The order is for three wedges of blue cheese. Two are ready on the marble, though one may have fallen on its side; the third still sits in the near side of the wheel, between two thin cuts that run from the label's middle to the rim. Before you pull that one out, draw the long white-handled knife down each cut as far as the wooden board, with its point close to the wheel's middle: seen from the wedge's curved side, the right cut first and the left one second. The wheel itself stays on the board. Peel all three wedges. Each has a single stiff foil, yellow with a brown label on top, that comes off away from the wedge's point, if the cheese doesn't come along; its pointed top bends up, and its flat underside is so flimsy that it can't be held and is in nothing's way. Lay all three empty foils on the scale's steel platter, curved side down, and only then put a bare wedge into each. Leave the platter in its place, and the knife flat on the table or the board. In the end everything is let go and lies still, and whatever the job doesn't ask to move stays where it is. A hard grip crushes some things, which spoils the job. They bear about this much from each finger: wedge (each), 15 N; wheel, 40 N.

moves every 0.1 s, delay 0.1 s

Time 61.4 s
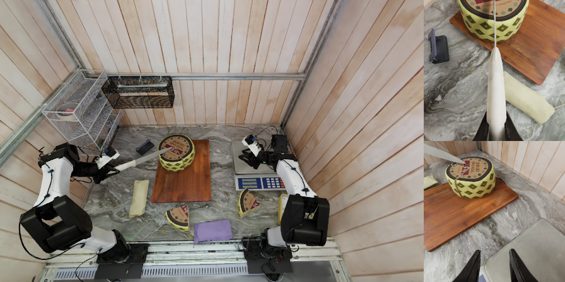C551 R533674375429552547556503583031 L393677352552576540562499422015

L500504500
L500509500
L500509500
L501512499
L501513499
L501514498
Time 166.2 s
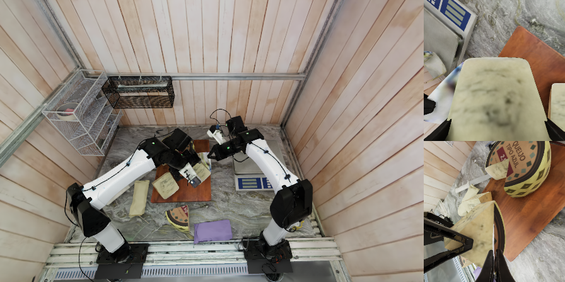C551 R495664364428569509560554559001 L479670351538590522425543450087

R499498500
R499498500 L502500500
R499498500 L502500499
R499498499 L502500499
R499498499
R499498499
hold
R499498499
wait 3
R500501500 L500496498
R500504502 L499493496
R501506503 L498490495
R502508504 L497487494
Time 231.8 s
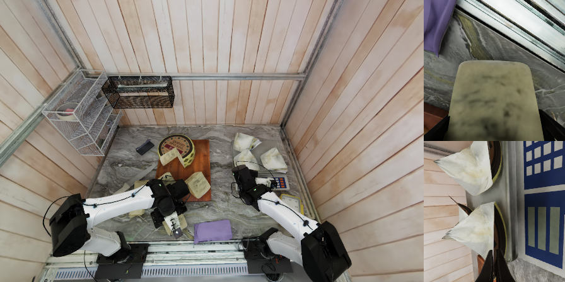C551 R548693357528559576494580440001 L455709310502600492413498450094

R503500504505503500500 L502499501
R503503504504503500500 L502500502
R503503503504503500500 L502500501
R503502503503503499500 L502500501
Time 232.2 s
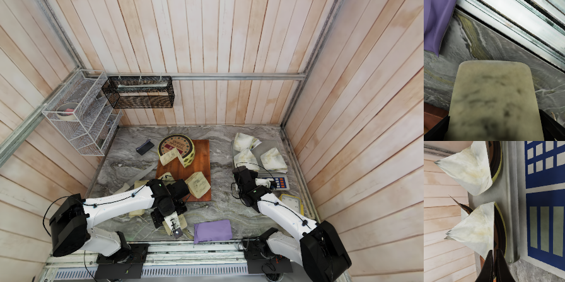C551 R548694357528557577493582443001 L455709310502600492413498450094

R503500503502503499500 L502500501
R503500503502503499514 L502500501
R503500503502503499509 L502500501
R503500502502503499505 L502500501
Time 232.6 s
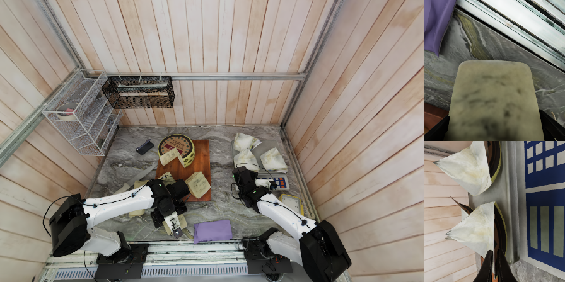C551 R548694357528556578493582444007 L455709310502600492413498450094

R503500502 L502500501
R502500501 L502500501
L502500501
L502500501
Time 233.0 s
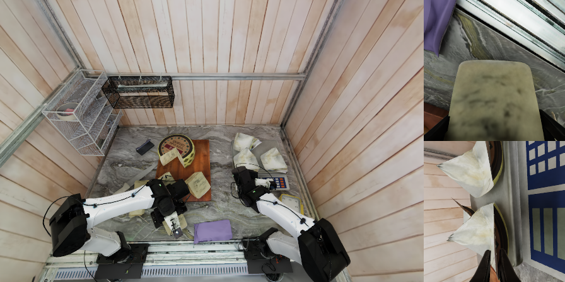C551 R548694358530554578492583445008 L455709310502600492413498450094

R500501499499500500517 L502500501
R500501499499500500517
R500501499499500500510
hold
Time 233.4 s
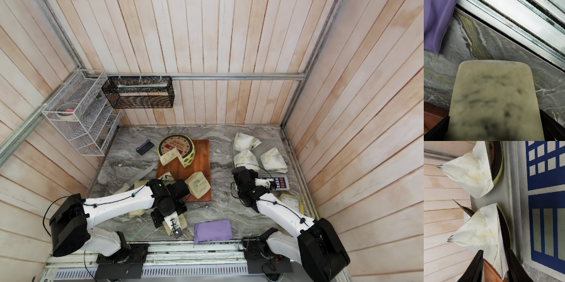C551 R549694358531554578492583446025 L455709311502600492413498450094

hold
hold
hold
hold
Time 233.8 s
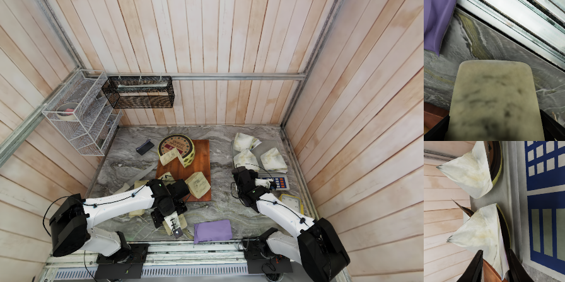C551 R549695358531554578492583445025 L455709311502600492413498450094

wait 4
R499498501
R499498501
R499498501
R499498501
R499498501
R499498501
R499498501
hold
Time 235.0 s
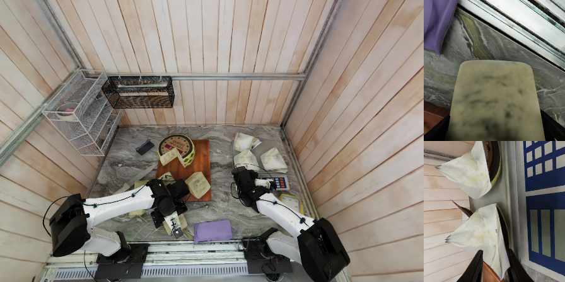C551 R549695358531555578492583445025 L455709311502600493413498450094

hold
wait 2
R498497495 L499492499
R496493489 L498484498
R494489485500498498500 L497472499
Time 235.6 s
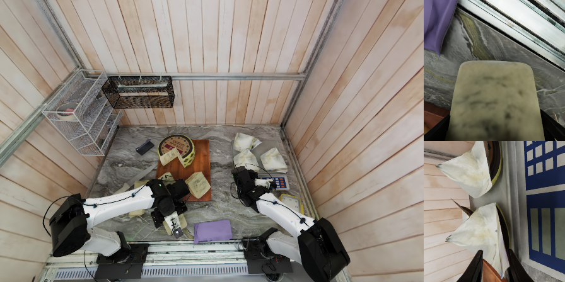C551 R548694357530555578492583444025 L455709311502600492413498450094

R497485483500497496500 L497461499
R500486481499497493500 L496456499
R501488481499496492500 L495455498
R501488480499496492500 L492463497
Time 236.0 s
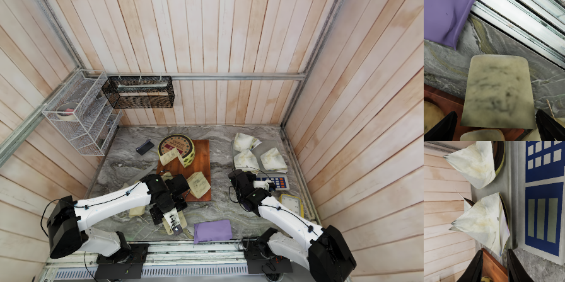C551 R544690353526555579497583444025 L456699312504600493413500450094

R501488480500495493500 L492470496
R500486479500494493500 L487476499498494500500
R500485478500493492500 L483477503499488498500
R492485486497490490514 L476472510499477495500
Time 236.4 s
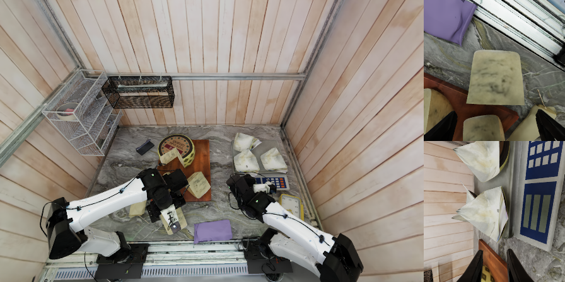C551 R541686347521554582505583444025 L454691312503600493415498448094

R484486495495488489514 L473466513499468492500
R467482504491480484534 L471464515499463490500
R452479507488473481527 L470465513498461490500
R440479508486466480533 L470471511498460490500
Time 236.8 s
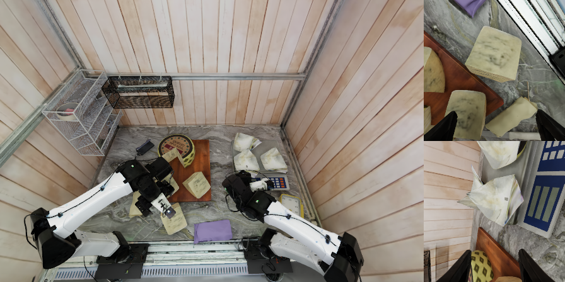C551 R534679346513555583520580444058 L445683318511599496435504424094

R436484507485462478520 L471476511498460489500
R435490505487459478520 L471482511499460489500
R433495504488457478510 L472486512499460488500
R430501503490455479506 L472491513500460487500
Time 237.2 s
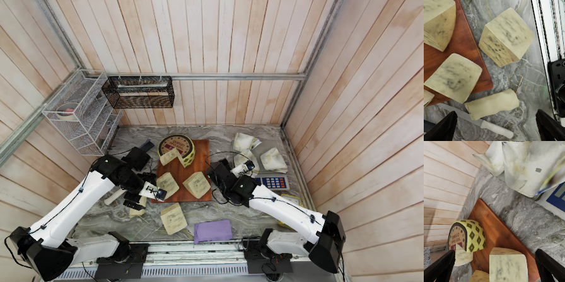C551 R513671351496564577554566448091 L433677323520598503474508404094

R428503502491454480500 L472495513500461487500
R426505502493452481500 L473497514501461487500
R425505502494451483500 L474496516502461487500
R425508501496451484500 L474495518504461487500
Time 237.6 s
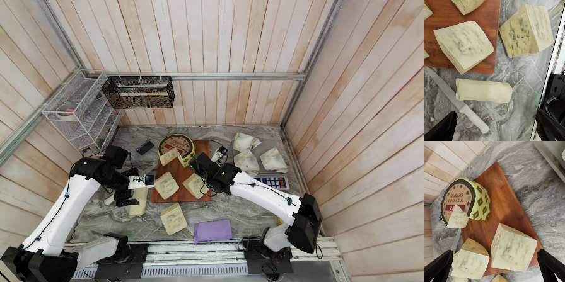C551 R490671354478573565582550472094 L422676326525596512518507402094

R425511500497450485500 L473494518505461487500
R427517498499450487500 L472492518506461487500
R428522497500450489500 L471490519506461487500
R430527495501451491500 L470488519507461487500
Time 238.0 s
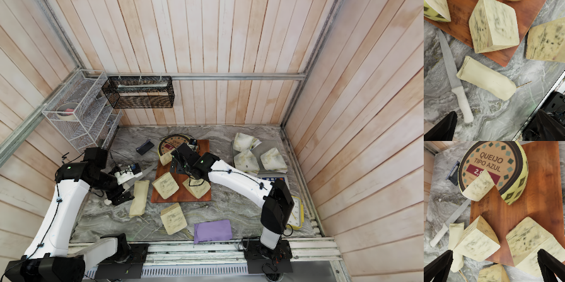C551 R467674357462579548592537511094 L411675330527593524558505419094

R429529495502450493500 L469488519508461487500
R439525493502457495500 L474488517508467489500
R451521493502463497500 L480489515508473490500
R472512492502475498500 L490491512507484493500
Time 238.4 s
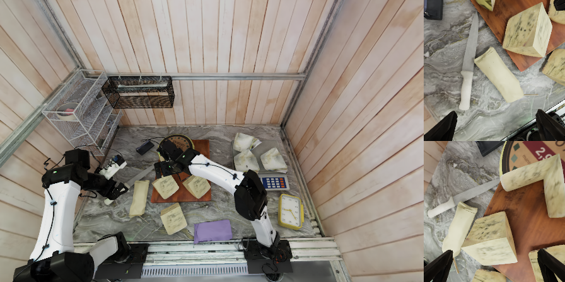C551 R446683358452582530582530549094 L401674333523590537585500447094

R485505493501484500500 L496492509506491496500
R494502494500491500500 L500493506505496498500
R495501496500494501500 L500494505505498498500
R495501497500496501500 L500494505505499499500
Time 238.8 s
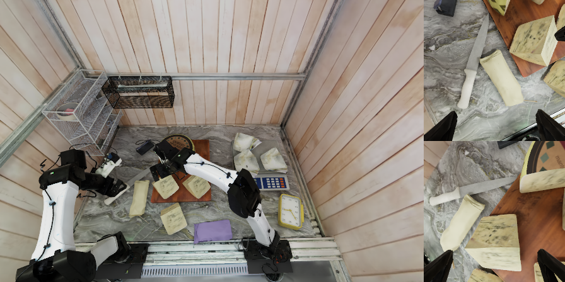C551 R441684357449583524574528561094 L399673334522589541590497456094

R495502497499497501500 L500494505505499499500
R496502498 L500495504504499500500
R497502499 L500497503
R498502500 L500499502
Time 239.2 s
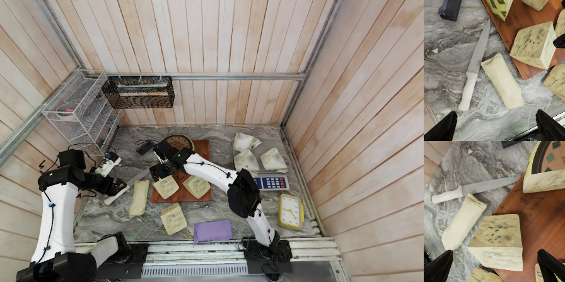C551 R441684357448582523573528563094 L399672335523587544590498457094

hold
hold
hold
R499498501
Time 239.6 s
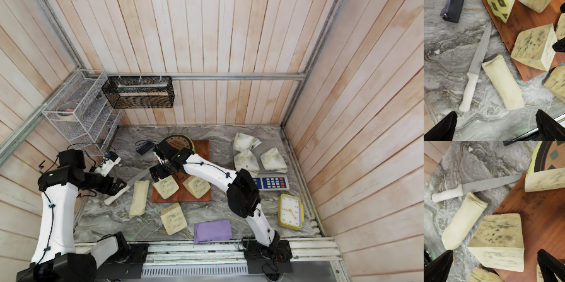C551 R440685356448583522572529563094 L399671336522586545590499457094

R499498501
hold
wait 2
R498507498503500500500
R495514494506499499500
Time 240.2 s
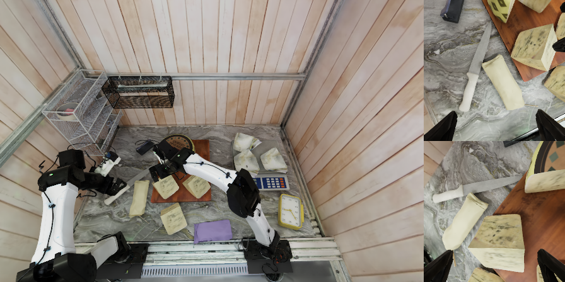C551 R440685357447582522572529563094 L399671336522586545590499457094

R497520493505499498500
R500520495504500498500
R502515501504501500500
R504515504503502500500
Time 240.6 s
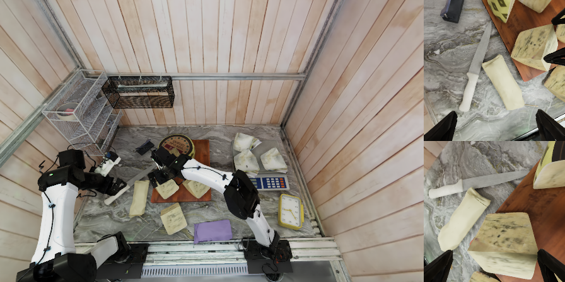C551 R438691354448582523571527565094 L399671336522586545590499457094

R503512500
R504509496501501498500
R502506494
R500505493501500498500
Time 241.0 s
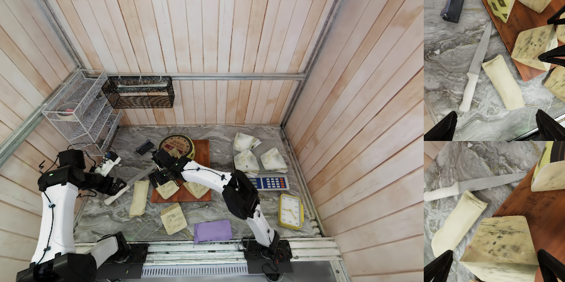C551 R437693355448581526571525565094 L399671336522586545590499457094

R501506494503500495500
R501508495505500493500
R501510495507500491500
R502510496507499490500
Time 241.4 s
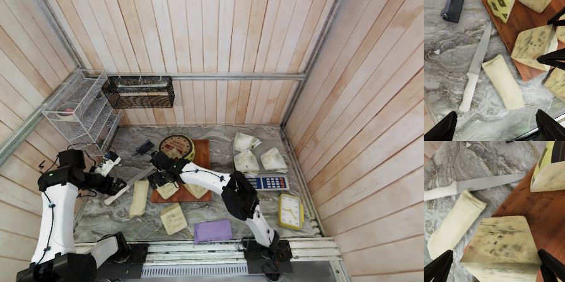C551 R437693354450581530573520566094 L399671336522586545590499457094

R503511496507499489500
R503511496507499489500
R504514496506499490500
R505516496504499492500
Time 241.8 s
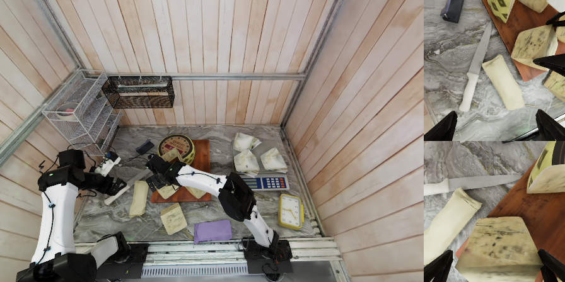C551 R436695354457582537573509567094 L399671336522586545590499457094

R505517496502499494500
R505518496501499495500
R505521495500499495500
R505524494500499495500
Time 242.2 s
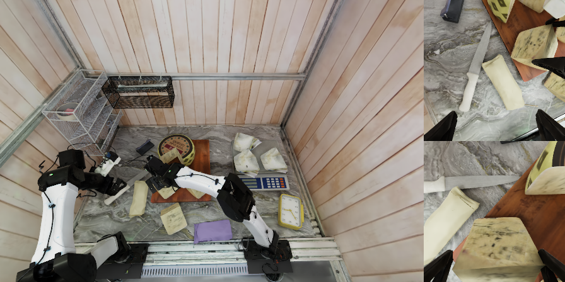C551 R436696355458582539573505568094 L399671336522586545590499457094

R505525494499499494500
R505524493499499494496
R505519494499499496500
R505513494499500497500
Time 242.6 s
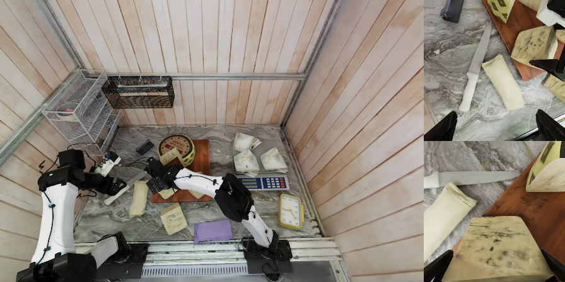C551 R437699355460583540573502568092 L399672336522586545590499457094

R504511494499500497500
R503508494
R504508494
R504508495498499498495
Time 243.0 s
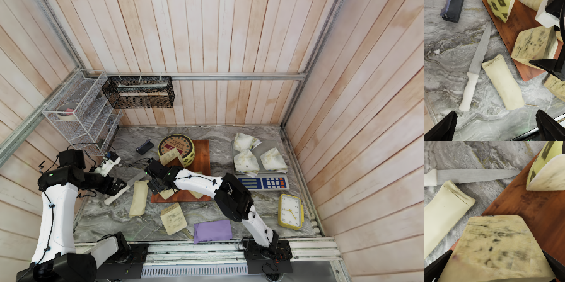C551 R437701354461583541573501568091 L399672336522587545590499457094

R503507495
R502504496
R502503497
R502503497
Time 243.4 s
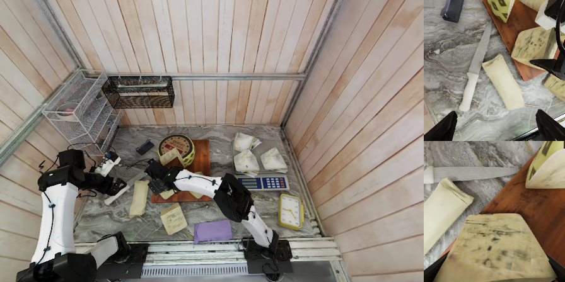C551 R437701354462583541573500568088 L399672336522587545590499457094

R502503496
R502503497
R502503497
R502503497
R502503497
R502503497
R502503497498500499495
R502503497499500499495
R502503497499500499495
R502503497499500499508
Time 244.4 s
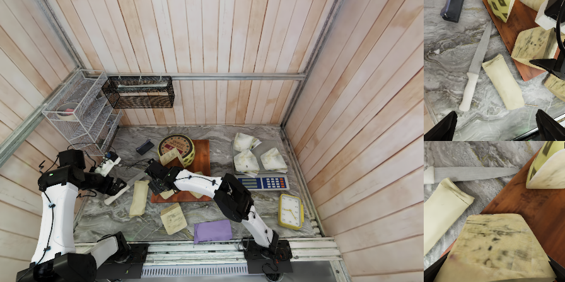C551 R437702354462583541573500568087 L399672336522587545590499457094

R501502498
R501502498
R501502498
R501502498
R501502498
R501502498
R501502498
R501502498
R501502498
R501502498
R501502498
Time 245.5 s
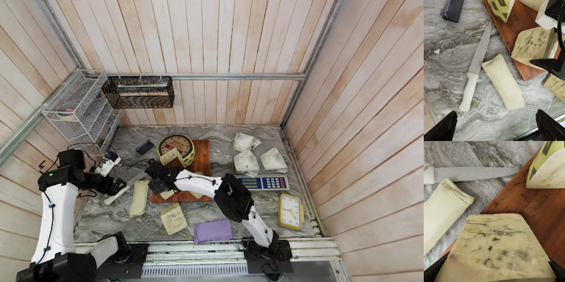C551 R437702354461583541573501568087 L399672336522587545590499457094

R501502499
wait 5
R500492499
R501483499
R501465499
R500448501
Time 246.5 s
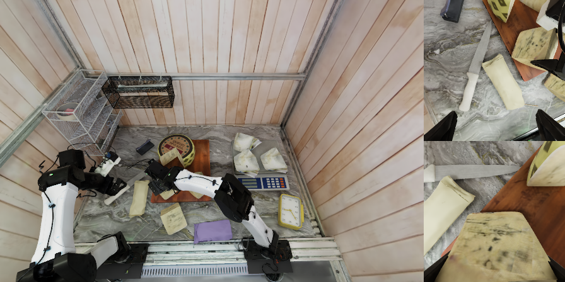C551 R438701353463585538573501568087 L399672336522587545590499457094

R501432509504502502500
R501418521508505506500
R495421531512506511500
R489426538516507516500
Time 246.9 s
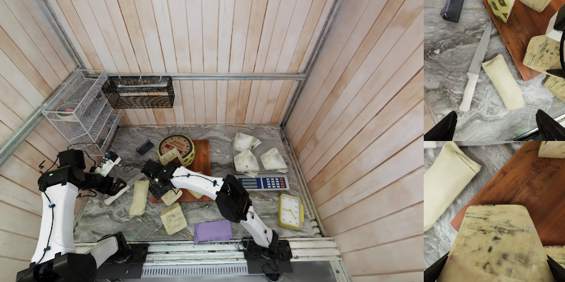C551 R443698344474593525570501571087 L399672336522587545590499457094

R484436538518507517500
R484441539518507517500
R482440540518507518500
R480439541519507520500
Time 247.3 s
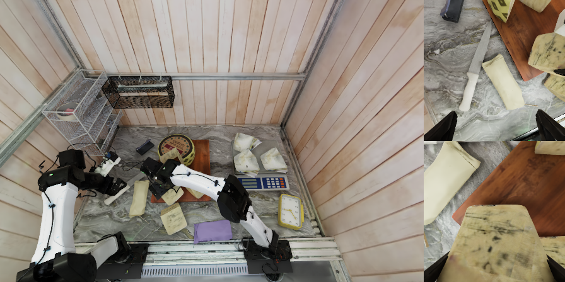C551 R445695344477594523570500571087 L399672336522587545590499457094

R479441540519506519500
R497434546518511517500
R515426549516515515500
R515436539513513513500
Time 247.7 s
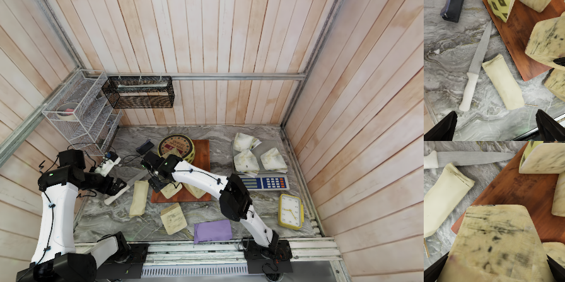C551 R444688351472591531574500567087 L399672336522587545590499457094

R528438538511515510500
R535442537509516507500
R536451535508516506500
R535455533508515506500
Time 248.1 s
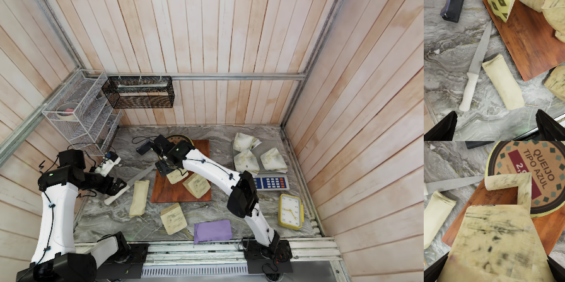C551 R455674362474588540583500555087 L399672336522587545590499457094

R535460532508515505500
R524466524508511505500
R523468523509511506500
R525470525509512506500
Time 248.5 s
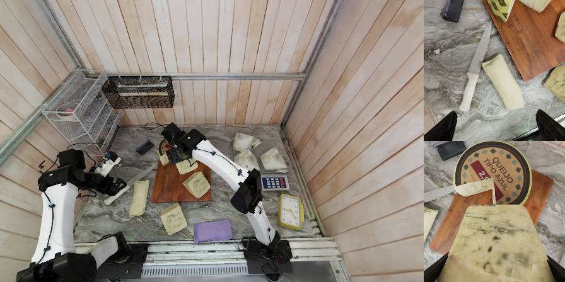C551 R467668371480588543590499543087 L399672336522587545590499457094

R530470528509514506500
R524474525509512505500
R528477527510513504500
R529478528510513504500
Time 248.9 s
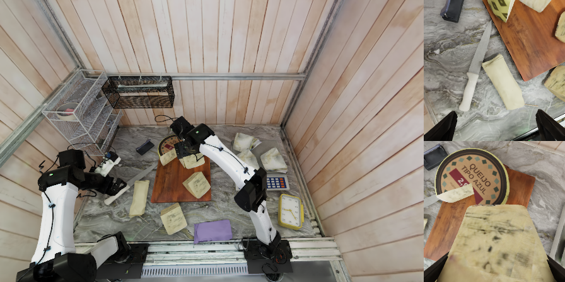C551 R476665376485588546594499533087 L399672336522587545590499457094

R533478529510514505500
R528480526510512504500
R531483528510513503500
R531485529510513503500
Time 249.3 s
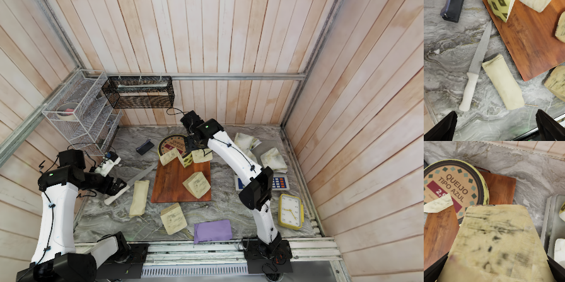C551 R487663382490587549598499521087 L399672336522587545590499457094

R534487530510514503500
R527486528510512503500
R528484530512513503500
R529483531512513503500
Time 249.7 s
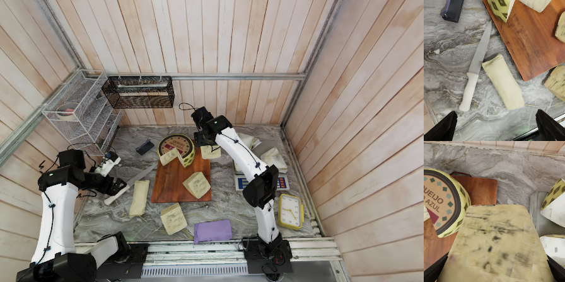C551 R499664387497587549600498509087 L399672336522587545590499457094

R534483532512514503500
R526483528512512503500
R529483529512512502500
R529483529512513502500
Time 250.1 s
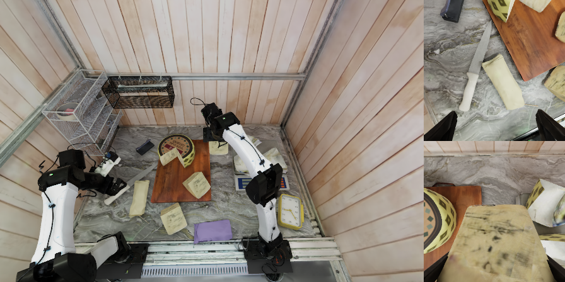C551 R509664392503587550600498497087 L399672336522587545590499457094

R532483531512513502500
R536482533513515502500
R540482535513516501500
R536483534513515500500
